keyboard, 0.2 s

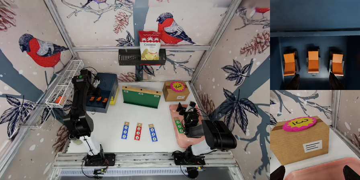R 409 772 482, 19 15 97, 97 9 -21, 96. L -296 663 505, 5 96 29, 99 -1 -15, 45. Camera 899, -1 77 64, 100 1 0

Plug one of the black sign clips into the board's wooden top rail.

L> d2 f13 s5 k1
